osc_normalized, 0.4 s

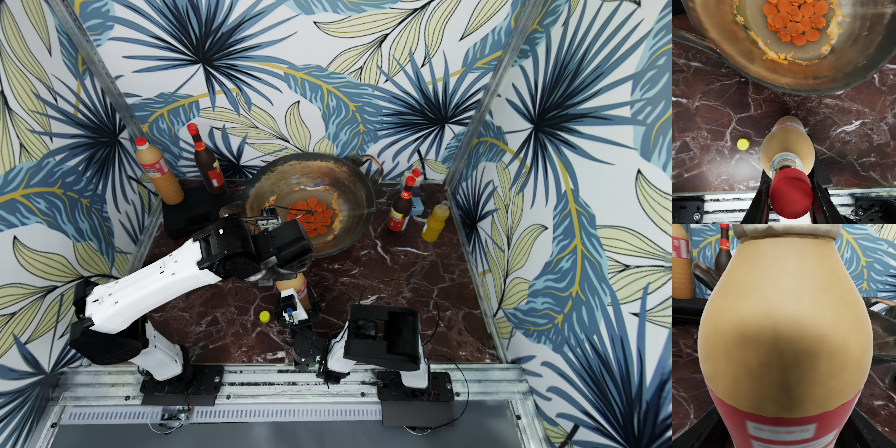R 202 22 152, 97 24 1, 23 -96 18, 66. L 195 42 297, 46 -9 -88, 7 -99 14, 28. Camera -128 -67 902, 59 -2 -81, 2 -100 4

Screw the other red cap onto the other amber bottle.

[0.000, 0.000, 0.000, 0.000, 0.000, 0.000, 0.44, 0.002, -0.001, -0.006, -0.004, -0.003, 0.001, 1.00]
